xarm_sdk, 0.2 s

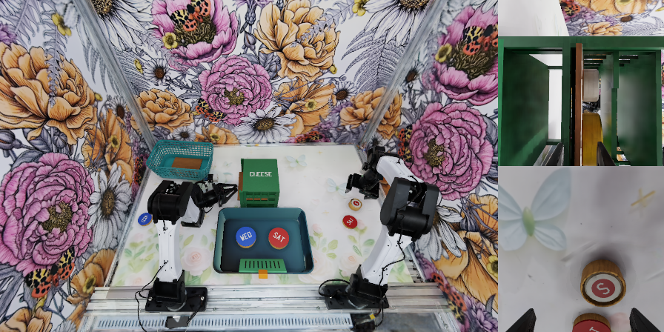R 375 -406 78, 10 4 -99, -41 -91 -8, 75. L 407 118 85, 44 -90 -3, 0 -3 100, 27. Camera -133 47 886, 64 1 -77, -1 -100 -2
right.set_servo_cartesian([374.8, -406.4, 78.5, -175.7, -4.2, -24.5])
right.set_gripper_position(677)
left.set_servo_cartesian([407.3, 117.9, 85.1, 91.5, -0.6, 25.8])
left.set_gripper_position(241)

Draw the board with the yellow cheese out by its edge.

right.set_servo_cartesian([361.2, -417.9, 79.7, -179.2, -0.2, -22.9])
right.set_gripper_position(679)
left.set_servo_cartesian([407.3, 117.8, 85.1, 91.6, -0.7, 25.8])
left.set_gripper_position(239)
